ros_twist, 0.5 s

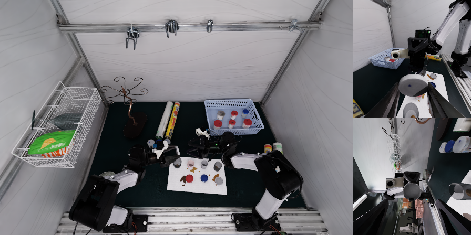R 294 1 186, -1 100 0, 3 0 -100, 92. L 273 68 187, 27 -96 -2, -96 -27 0, 53. Camera -83 62 905, 62 0 -78, -1 -100 -1

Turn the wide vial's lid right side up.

right_twist: {linear: {x: 0.073, y: -0.125, z: -0.016}, angular: {x: -0.13, y: -1.34, z: -0.16}}
right_gripper: {position: 0.093}
left_twist: {linear: {x: -0.005, y: 0.146, z: -0.084}, angular: {x: 0.78, y: 0.52, z: 0.44}}
left_gripper: {position: 0.042}
